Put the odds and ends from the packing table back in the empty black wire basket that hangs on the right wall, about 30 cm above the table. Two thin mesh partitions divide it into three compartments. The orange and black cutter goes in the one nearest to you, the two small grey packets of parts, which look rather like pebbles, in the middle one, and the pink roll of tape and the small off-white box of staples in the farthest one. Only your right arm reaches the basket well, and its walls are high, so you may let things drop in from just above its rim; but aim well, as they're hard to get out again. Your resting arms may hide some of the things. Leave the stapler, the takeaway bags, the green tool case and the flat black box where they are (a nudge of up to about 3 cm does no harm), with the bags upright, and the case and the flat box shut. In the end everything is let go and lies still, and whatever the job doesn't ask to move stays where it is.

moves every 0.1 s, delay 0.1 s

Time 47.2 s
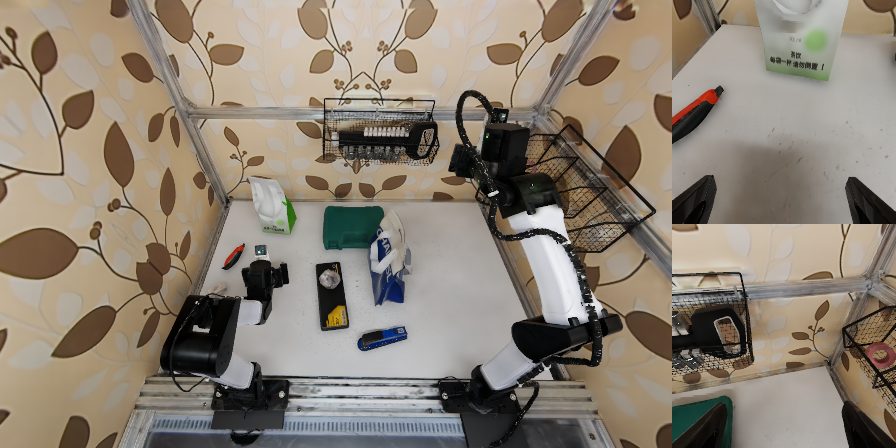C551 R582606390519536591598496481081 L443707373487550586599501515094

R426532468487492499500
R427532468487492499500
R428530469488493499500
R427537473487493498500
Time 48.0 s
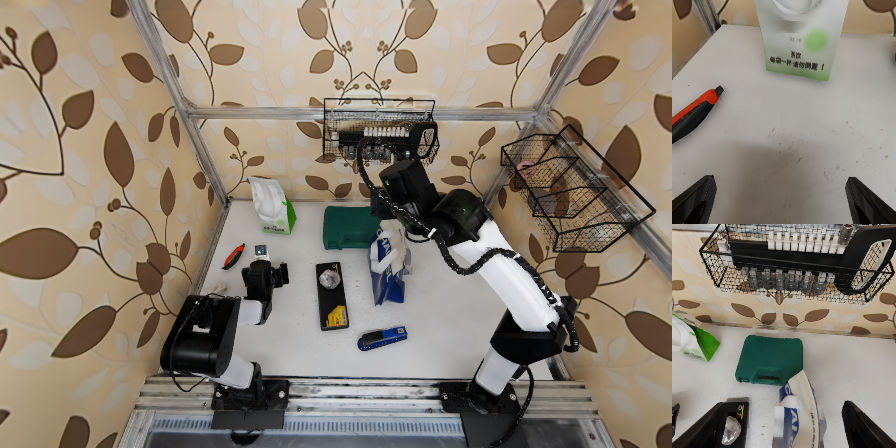C551 R530621368493554584599497510081 L443707373487550586599501515094

R438573479481495495500
R443582481479495495505
R447589481478495496505
R454598484476496495505
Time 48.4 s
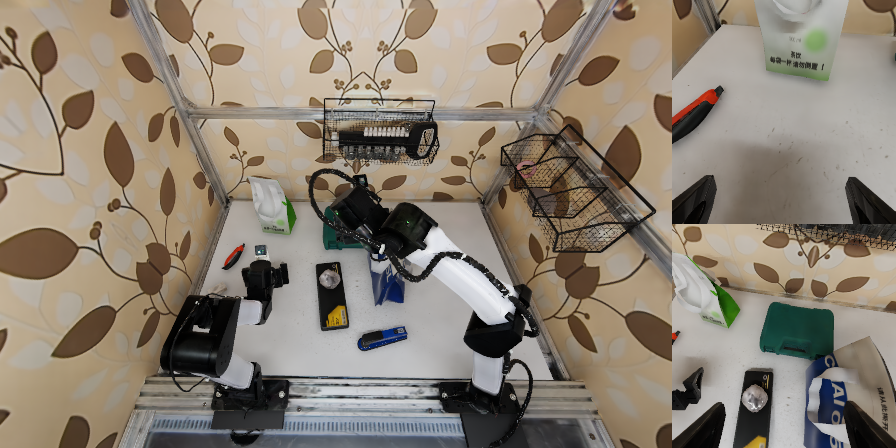C551 R512640362490567574598496517085 L443707373487550586599501515094

R458605487475496495500
R463606491475497495500
R469604491476498496500
R476595493478499496500
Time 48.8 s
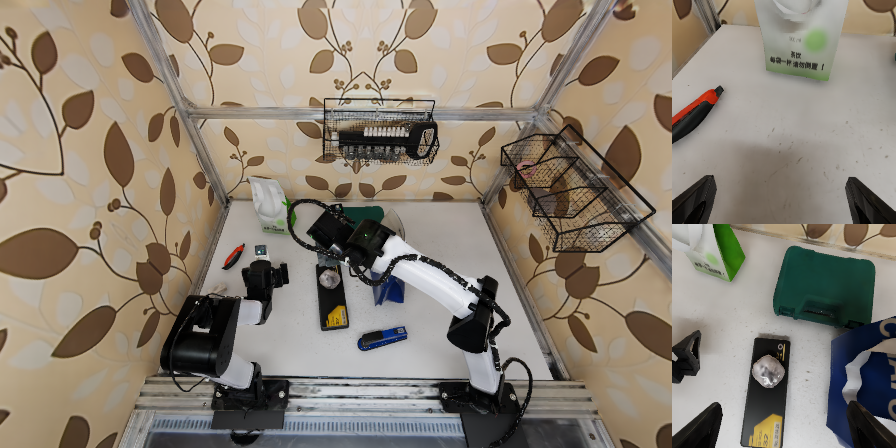C551 R502667359491582557598495521088 L443707373487550586599501515094

R483588495480500497500
R487576497483500497505
R493570498484501496505
R496558499487501496500
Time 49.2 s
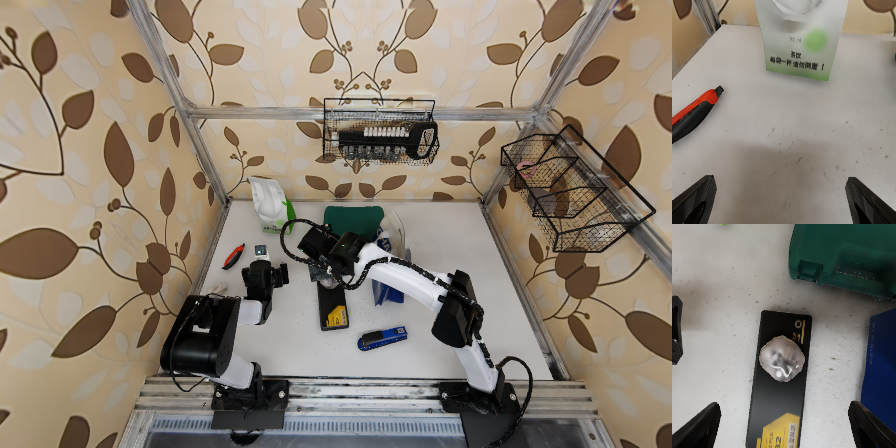C551 R497686358492589544597498523092 L443707373487550586599501515094

R499552497489501496500
R501541496491501496500
R503533495492501496500
R504529497493501495500
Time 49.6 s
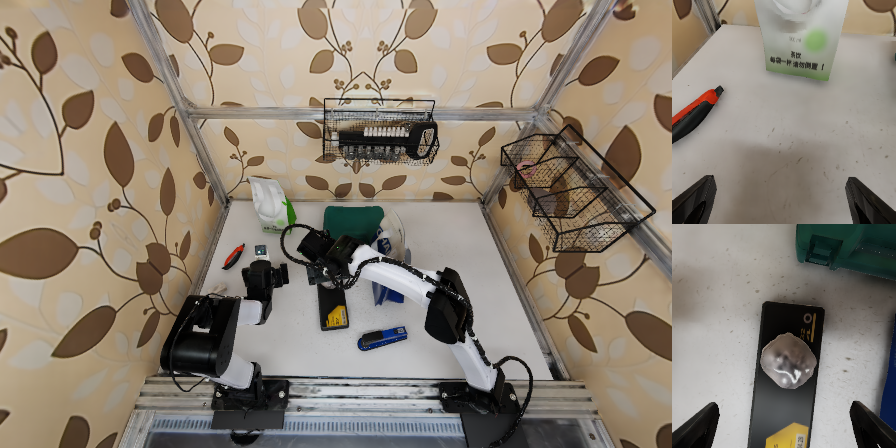C551 R496692358491591540597500523092 L443707373487550586599501515094

R505528497494501495500
R505528497494501495500
R505528497494501495500
R506525497495501495500
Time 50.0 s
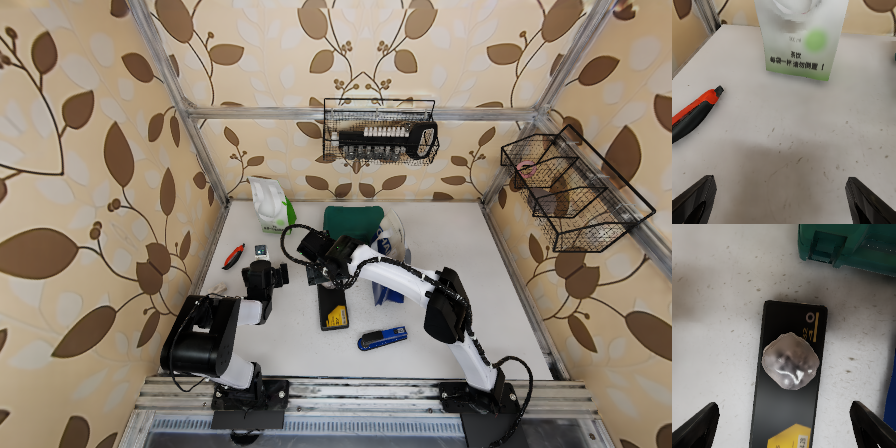C551 R496694358491592538597499523092 L443707373487550586599501515094

R505518496496501496500
R504507497498501498500
R502500498
R502498499
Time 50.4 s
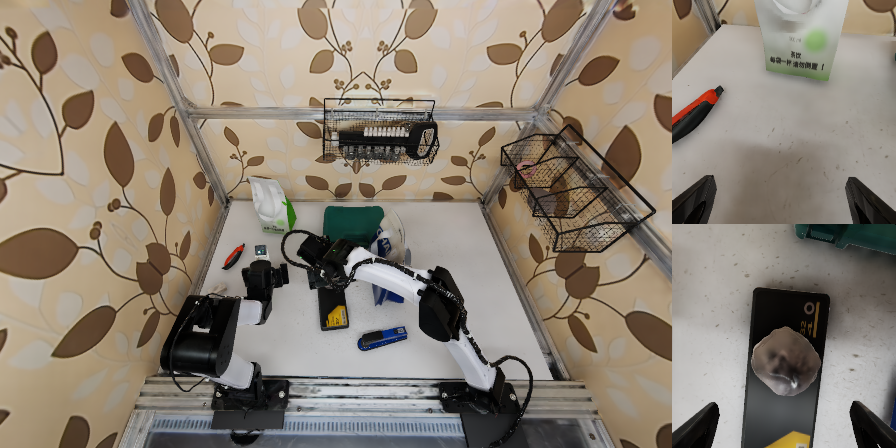C551 R497699357495593535598497522092 L443707373487550586599501515094

R502498499
R501498499
R501498499
R500498500
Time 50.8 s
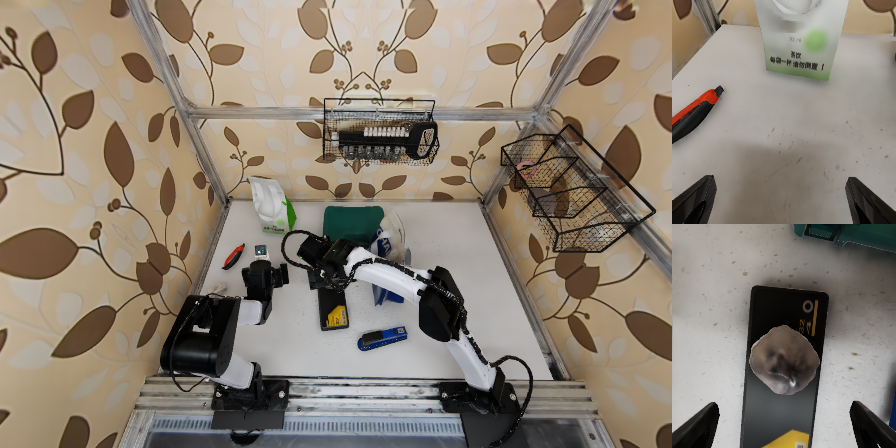C551 R497699357495594535598497522092 L443707373487550586599501515094

R500498500
R500498500
R500498500
R500498500
R498508506501498500500
R497518511501496500500
R495529516501495500500
R493537519500495500500
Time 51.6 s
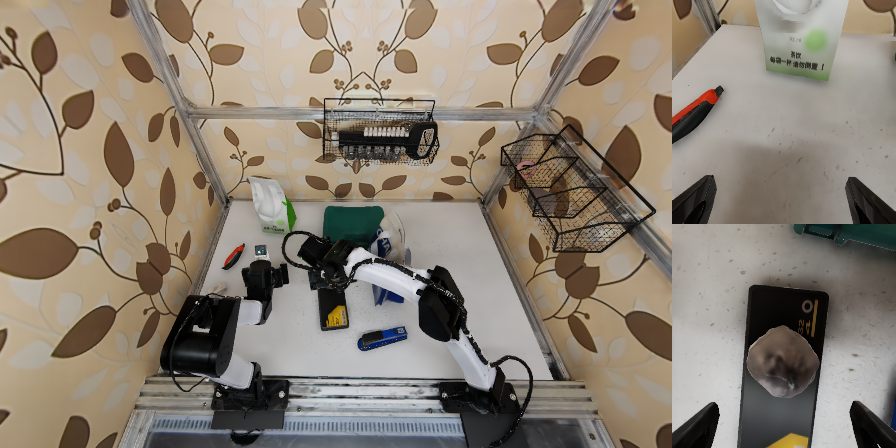C551 R498702358495593535597497523092 L443707373487550586599501515094

R492537518500496500500
R492533514500496500500
R493521508501497501500
R493511505501497501500
